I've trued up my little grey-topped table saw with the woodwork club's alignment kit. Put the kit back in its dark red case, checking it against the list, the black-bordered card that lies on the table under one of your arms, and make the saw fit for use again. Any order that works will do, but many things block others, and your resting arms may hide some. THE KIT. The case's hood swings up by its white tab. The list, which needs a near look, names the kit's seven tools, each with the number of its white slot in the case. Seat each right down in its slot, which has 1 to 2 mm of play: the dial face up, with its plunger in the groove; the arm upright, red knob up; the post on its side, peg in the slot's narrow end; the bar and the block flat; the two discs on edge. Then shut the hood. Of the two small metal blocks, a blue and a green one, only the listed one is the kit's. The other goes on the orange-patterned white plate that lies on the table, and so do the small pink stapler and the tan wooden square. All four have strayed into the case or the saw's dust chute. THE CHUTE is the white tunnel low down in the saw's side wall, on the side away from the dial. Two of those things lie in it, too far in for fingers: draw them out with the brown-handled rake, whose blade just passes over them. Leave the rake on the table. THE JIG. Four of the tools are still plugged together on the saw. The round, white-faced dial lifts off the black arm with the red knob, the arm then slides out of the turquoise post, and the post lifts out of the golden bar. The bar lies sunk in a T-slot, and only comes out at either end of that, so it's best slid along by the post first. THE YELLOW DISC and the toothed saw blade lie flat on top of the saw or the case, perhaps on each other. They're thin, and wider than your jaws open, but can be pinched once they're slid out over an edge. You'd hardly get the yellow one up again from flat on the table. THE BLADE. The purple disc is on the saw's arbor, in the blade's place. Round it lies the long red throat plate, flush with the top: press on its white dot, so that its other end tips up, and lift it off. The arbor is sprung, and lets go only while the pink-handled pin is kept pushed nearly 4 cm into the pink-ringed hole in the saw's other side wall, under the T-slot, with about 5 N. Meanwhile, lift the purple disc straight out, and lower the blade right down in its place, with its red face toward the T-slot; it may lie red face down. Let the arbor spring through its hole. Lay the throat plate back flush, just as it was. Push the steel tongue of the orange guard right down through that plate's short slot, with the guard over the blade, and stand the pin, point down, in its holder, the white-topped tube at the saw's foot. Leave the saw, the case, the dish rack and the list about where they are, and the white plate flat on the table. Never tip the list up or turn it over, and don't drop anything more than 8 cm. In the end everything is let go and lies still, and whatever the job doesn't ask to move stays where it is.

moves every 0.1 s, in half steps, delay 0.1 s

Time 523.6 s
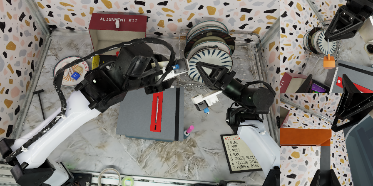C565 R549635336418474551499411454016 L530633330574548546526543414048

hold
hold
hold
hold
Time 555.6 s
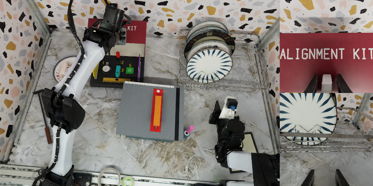C565 R594702334517525595599494484034 L480671398503570571600500496032

L500510496
L499510494
L499510494
L499510494
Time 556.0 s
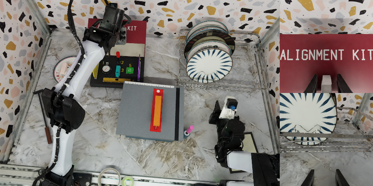C565 R594702334517525595599494484034 L480671398503570572600499496032

L499508494
L500504496
hold
L500496498
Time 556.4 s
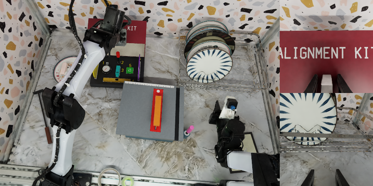C565 R594702334517525595599494484034 L480673398503571570600500496032

L500496498
L500496498
L500494498
L500496498
L500494498
L500496498
L500496498
L500496498502500500468
L500496498502500500468
L500494498502500500487
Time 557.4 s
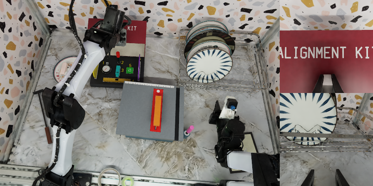C565 R594702334517525595599494484034 L480673398503571570600500496014

L500494498500500500487
L500494498500500500487
L500494498
L500494498
L500496498
L500494498
L500496498
L500496498
L500496498
L500496498
L500496498
L500496498
L498496500
L498496500
L500496500
L500496498
L507464505530498493490
L513432511559496489490
L507436491569496488490
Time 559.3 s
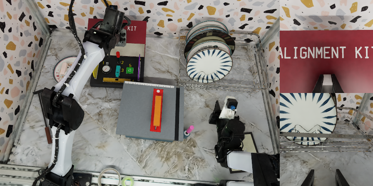C565 R594702334517525595599494484034 L480673397504569572600500495014

L502436482573494487490
L500440474575494487490
L499442470575494487490
L497444466575494487490
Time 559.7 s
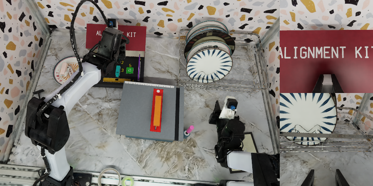C565 R594702334517525595599494484034 L479675388504553584600499495014

L497444462575494487490
L496456458571494487490
L494468454567494488490
L494496458548496494490
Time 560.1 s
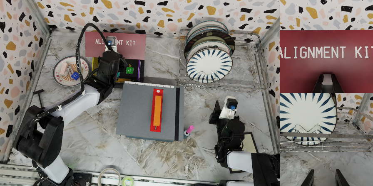C565 R594702334517525595599494484034 L479679380505534594600499495014

L496526460530498499490
L497516472520500500490
L496508482514498499490
L497506488510498499490
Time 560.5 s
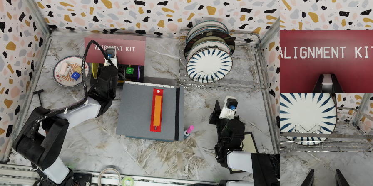C565 R594702334517525595599494484034 L479682375505523597600499495014

L497504490508498499490
L497504490508498499490
L497504490508498499490
L497504490508498499490
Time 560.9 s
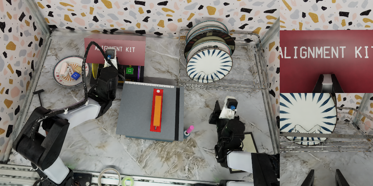C565 R594702334517525595599494484034 L479682375505522597600499495014

L497502492506498499490
L497502492506498499490
L498500496
L498500496
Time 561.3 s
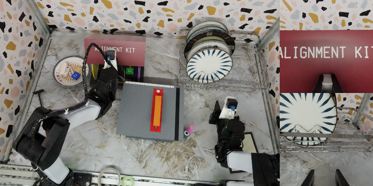C565 R594702334517525595599494484034 L479683374505521598600499495014

hold
hold
L498500498504498500519
L498500498504498500519
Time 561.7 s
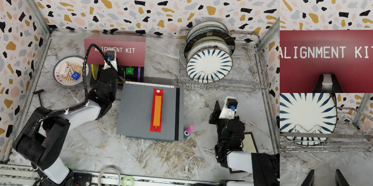C565 R594702334517525595599494484034 L479683374505521598600499495015

L500500498504498500516
L498500502
L498502504
L500506504
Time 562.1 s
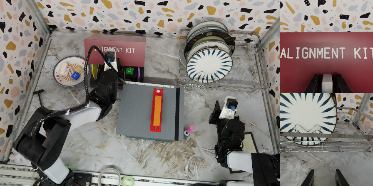C565 R594702334517525595599494484034 L479682373504518598600500496032

L502508502
L504508502
L504508502
L502508502
L502508502
L502508502
L502508502
L500508500
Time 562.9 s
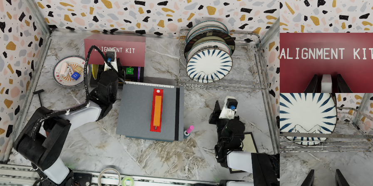C565 R594702334517525595599494484034 L479682373504518598600500496032

L500504500
hold
hold
L496504478496500502500
L494508458492500505500
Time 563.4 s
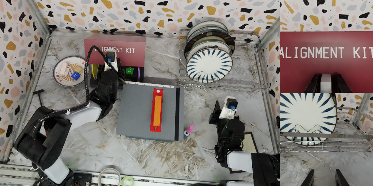C565 R594702334517525595599494484034 L479682373504518598600500496032

L504514435483512514500
L515506424478524522500
L527482441471544529500
L533478461461558538500
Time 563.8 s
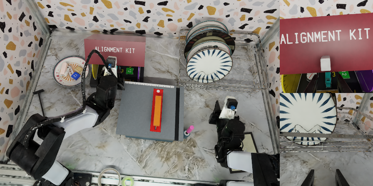C565 R594702334517525595599494484034 L479685365509527596599506489032

L528468477455566538468
L517454486455568536468
L504452480454568528487
L499458470452570522500
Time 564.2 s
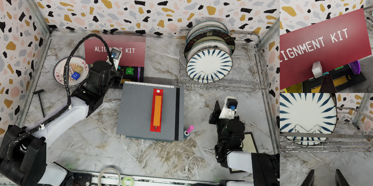C565 R594702334517525595599494484034 L482678366528547584591515461000

L495474470453566514500
L496494476451562509500
L495528492452552502500
L495542507456544498500
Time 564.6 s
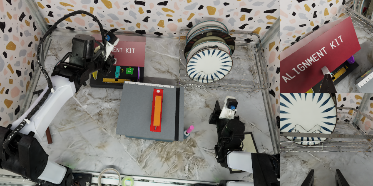C565 R594702334517525595599494484034 L478669369545562565577511437000

L497538516472528497500
L500524524486516497500
L507506509496510498500
L508488503500508498500
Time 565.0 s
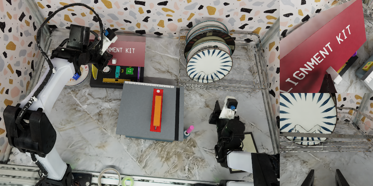C565 R594702334517525595599494484034 L476677374551570549570500428000

L506482497502506498500
L506482497
L506486497
L504486498
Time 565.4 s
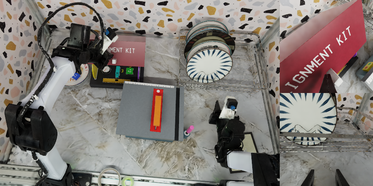C565 R594702334517525595599494484034 L477677374552570549569500427000

L504488498
L502492498
hold
hold
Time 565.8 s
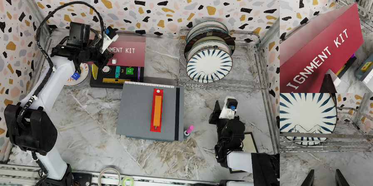C565 R594702334517525595599494484034 L477675374553570548567500426000

hold
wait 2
L509502513504498500500
L518506526508498497500
L520512518512498495500
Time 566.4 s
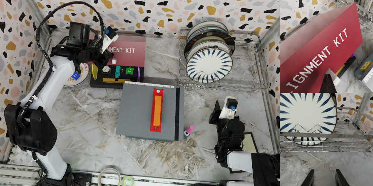C565 R594702334517525595599494484034 L477676374553570548567500426000

L519514510515498493500
L515520489515498491500
L513520471515500489500
L512508461519500488500
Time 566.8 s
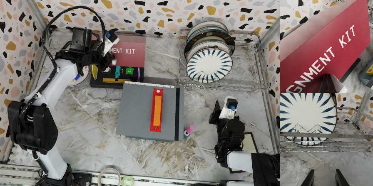C565 R594702334517525595599494484034 L478681375554567551568501426000

L514520453513500489500
L514530451509500487500
L514536451507502487500
L516542450507502487500
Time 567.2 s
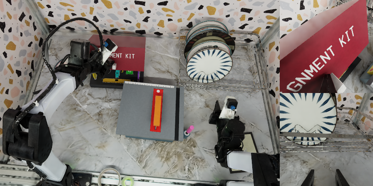C565 R594702334517525595599494484034 L477685371556560557569505427000

L516544452507502487500
L518544454507504487500
L518542458509504487500
L516544460507504487500
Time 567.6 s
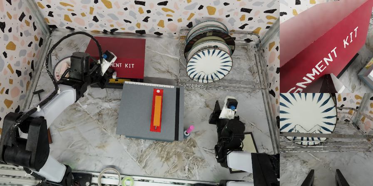C565 R594702334517525595599494484034 L477693365558557558569504427000

L515546463507502487500
L513540467505502489500
L511536471501500492500
L510530477501500494500
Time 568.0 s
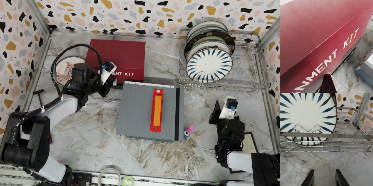C565 R594702334517525595599494484034 L478701360561554559568503427000

L510530481
L508540477496500496500
L507550471492502497500
L506542473492500499500
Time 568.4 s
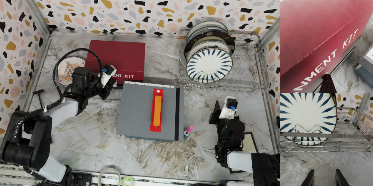C565 R594702334517525595599494484034 L478704358562552559568503427000

L506532477494500499500
L507520483
L507516485
L507516485
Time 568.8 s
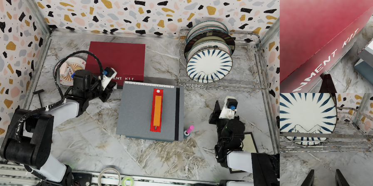C565 R594702334517525595599494484034 L478706357562553558568502426000

L507516485
L505512489
L502508496
L500508496
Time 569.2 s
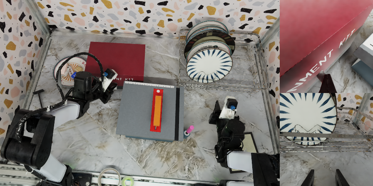C565 R594702334517525595599494484034 L479707356563552558568501426000

L498508496
L498508496
L498508498
L498508498
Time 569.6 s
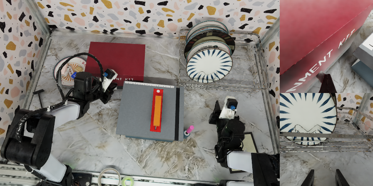C565 R594702334517525595599494484034 L479707356563552558568501426000

L498506498
L498506498
L498506498
L498506498
L498506498
L491502485492502503500
L483498469488504503500
L474488460488504503500
L472480452488506503500
L465466445492506501540
L465448445498508498540
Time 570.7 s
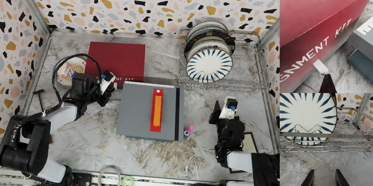C565 R594702334517525595599494484034 L476709350561558554568496427007

L461424443503510494531
L456414440505512493506
L455410442507512493500
L457410444509510493500
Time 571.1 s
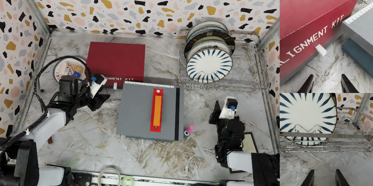C565 R594702334517525595599494484034 L468701342560560553569494428044

L465414465516506495500
L471414487522504494500
L486430501522506494500
L497440508522506496500
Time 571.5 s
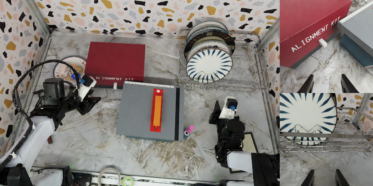C565 R594702334517525595599494484034 L461694337560559554570494429044

L505444510520508496500
L505442512522508496500
L505442512522508496500
L505442514522508496500
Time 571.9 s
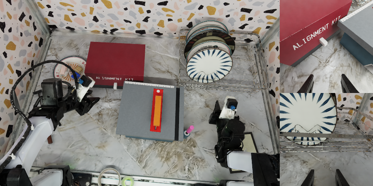C565 R594702334517525595599494484034 L460693336560559554570494428044

L505448512520506496500
L503466508514504497500
L500484504508502497500
L499494506
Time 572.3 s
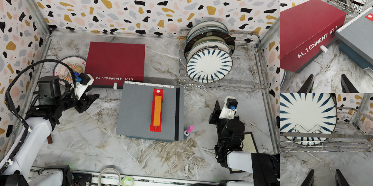C565 R594702334517525595599494484034 L461687337563554556567498426044

L499496506
L500498504
hold
hold
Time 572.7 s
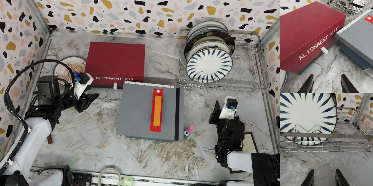C565 R594702334517525595599494484034 L461686338563552557567499426044

hold
L500504500
L500504500
L500504498
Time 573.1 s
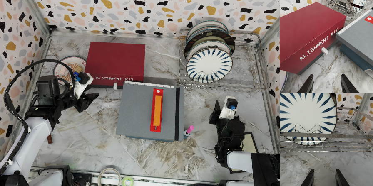C565 R594702334517525595599494484034 L461686338563552557567500426044

L500504500
L500504498
L500504500
L500504500
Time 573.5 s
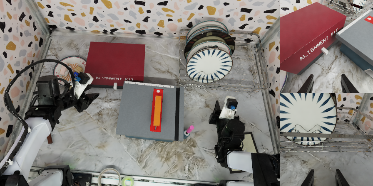C565 R594702334517525595599494484034 L461686338563552557567500426044

L500504500
L498504500
L498504500
L500504500
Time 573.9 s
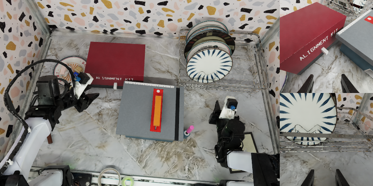C565 R594702334517525595599494484034 L461686338563552557567500426044

L500504498
L500504500
L498504500
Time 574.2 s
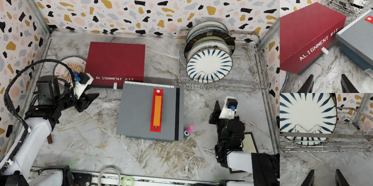C565 R594702334517525595599494484034 L461686338563552557567500426044

hold
L498504500
done
